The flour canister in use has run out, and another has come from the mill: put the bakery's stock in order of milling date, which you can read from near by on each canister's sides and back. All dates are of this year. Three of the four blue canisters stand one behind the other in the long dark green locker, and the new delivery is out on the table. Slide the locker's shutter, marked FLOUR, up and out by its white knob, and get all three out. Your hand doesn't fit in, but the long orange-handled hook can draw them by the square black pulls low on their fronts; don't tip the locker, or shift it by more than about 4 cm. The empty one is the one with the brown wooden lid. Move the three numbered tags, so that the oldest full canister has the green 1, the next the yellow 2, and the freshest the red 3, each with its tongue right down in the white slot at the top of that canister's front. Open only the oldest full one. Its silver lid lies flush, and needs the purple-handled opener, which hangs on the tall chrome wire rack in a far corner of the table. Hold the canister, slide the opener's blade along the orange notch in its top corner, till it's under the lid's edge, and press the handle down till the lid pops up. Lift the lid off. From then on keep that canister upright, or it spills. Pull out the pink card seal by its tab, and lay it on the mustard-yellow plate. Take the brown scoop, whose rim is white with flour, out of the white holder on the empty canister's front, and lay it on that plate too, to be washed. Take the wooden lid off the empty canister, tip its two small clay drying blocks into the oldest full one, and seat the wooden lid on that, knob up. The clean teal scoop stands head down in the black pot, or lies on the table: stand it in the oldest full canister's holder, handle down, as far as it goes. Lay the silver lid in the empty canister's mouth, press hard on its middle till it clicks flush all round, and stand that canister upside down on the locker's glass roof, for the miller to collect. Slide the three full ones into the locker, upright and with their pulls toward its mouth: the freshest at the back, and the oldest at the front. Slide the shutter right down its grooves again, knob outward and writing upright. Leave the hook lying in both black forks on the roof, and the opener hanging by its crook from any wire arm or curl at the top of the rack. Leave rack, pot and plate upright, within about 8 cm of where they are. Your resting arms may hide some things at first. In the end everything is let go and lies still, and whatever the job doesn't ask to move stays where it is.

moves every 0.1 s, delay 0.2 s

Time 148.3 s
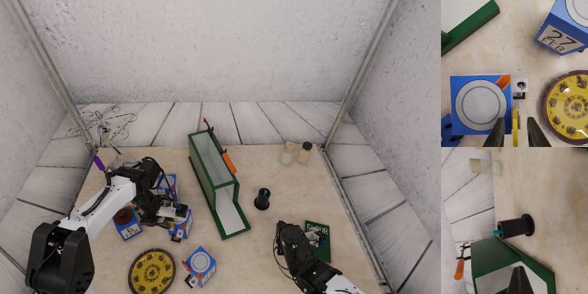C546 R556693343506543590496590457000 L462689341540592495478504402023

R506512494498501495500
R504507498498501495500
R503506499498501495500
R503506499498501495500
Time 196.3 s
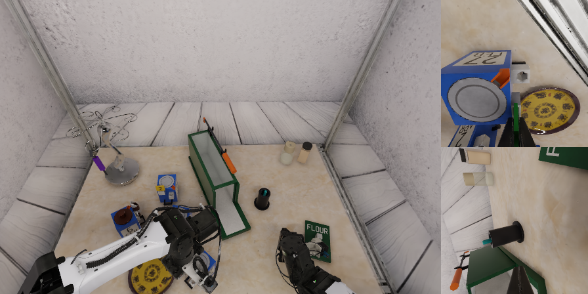C546 R558697340509544590495590457000 L479689308501600503432503427003

L499502499501499498524
L500501500501499498517
L502499501502499497500
L501494500502499497500
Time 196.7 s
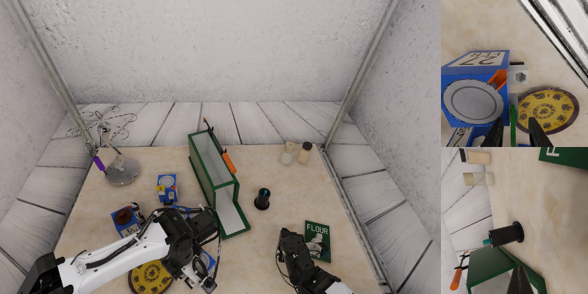C546 R558697340509544590495590457000 L478690308500600502432502427026

L499488499501499498500
L495477497500499500500
L492465495499500501500
L495462502502489497500
L495467508505478493500
L494474518508462488500
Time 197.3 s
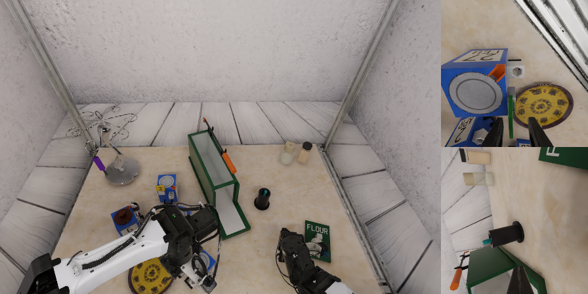C546 R558697340509544590495590457000 L478683308500600502433502426026

L495476528511449483500
L494478534513442480540
L492482535513441480540
L490487536512441480540
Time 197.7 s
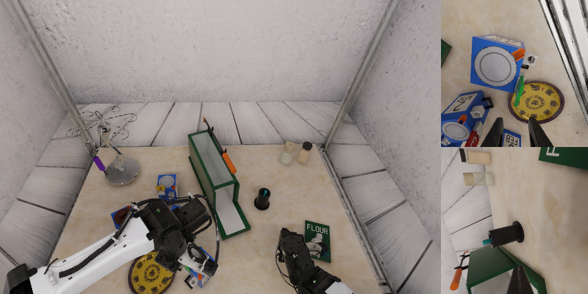C546 R558697340509544590495590457000 L476677312509599511467514406045

L491489538513442479529
L493492540513443476519
L494493541513443474505
L494495543513443471500
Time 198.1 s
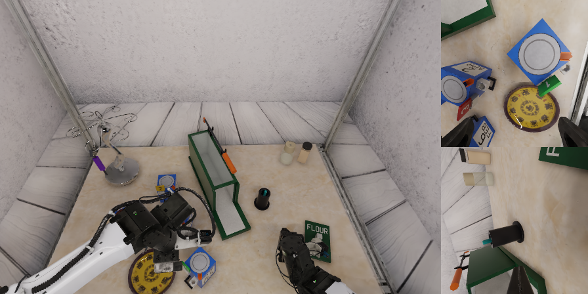C546 R558697340509544590495590457000 L472676318514596526523522405093

L494496545514444469500
L493498545515445467500
L493498546515445466500
L493495545516448467500
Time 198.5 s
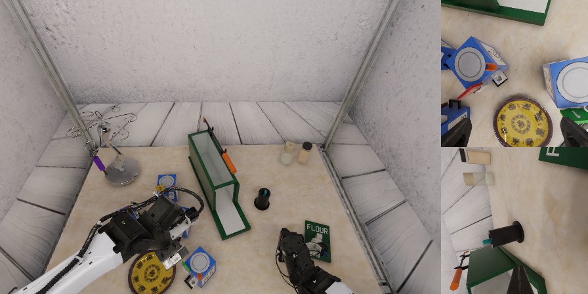C546 R558697340509544590495590457000 L469680326517590540571517432093

L493491544516451468500
L492494531513467481500
L490498518509483492500
L492495512507492498500
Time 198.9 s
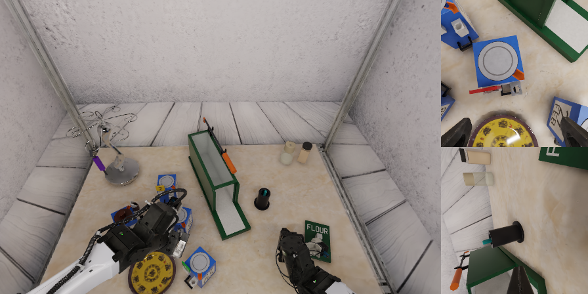C546 R558697340509544590495590457000 L466684333516583553595502469094

L493493511507495499500
L494490512508495498500
L495490512508495498500
L495490512508495498500
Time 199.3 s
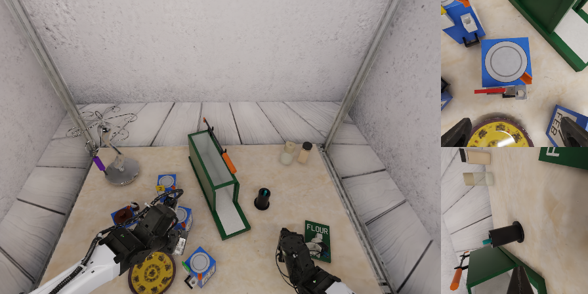C546 R558697340509544590495590457000 L466686333514583554596502472093

L495489512508495498500
L496490511506496498500
L497493507504497499500
L499497504
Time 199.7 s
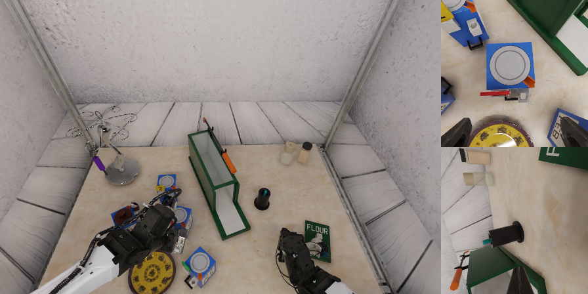C546 R558697340509544590495590457000 L464684335514580558597502475093

hold
hold
hold
hold
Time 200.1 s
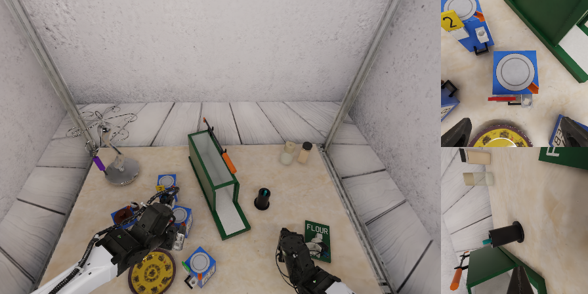C546 R558697340509544590495590457000 L464683336513579560597502477093

L503504504
L505508508501501499500
L509515518502501498500
L512521525503501498500
L512525525
L512524522501503499500
